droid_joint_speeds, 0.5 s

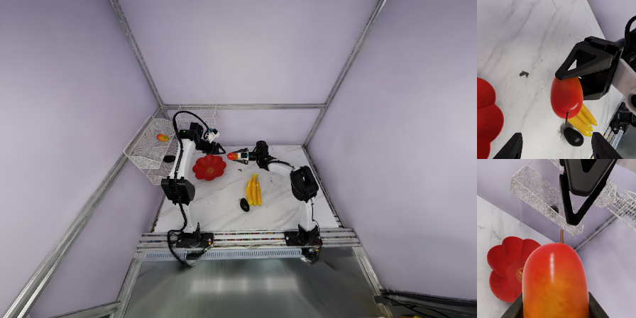R joints 27 120 88 22 -56 -47, 425 82 228, 11 99 -11, 78 -2 62, 45. L joints -4 112 126 -82 44 13, 409 162 289, 23 -71 -67, -50 -67 54, 57. Camera -135 64 872, 64 -1 -77, -2 -100 0

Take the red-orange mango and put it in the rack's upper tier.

[0.00, 0.00, 0.00, 0.00, 0.00, 0.00, 1.00, 0.00, 0.01, 0.01, -0.02, 0.00, 0.00, 0.39]
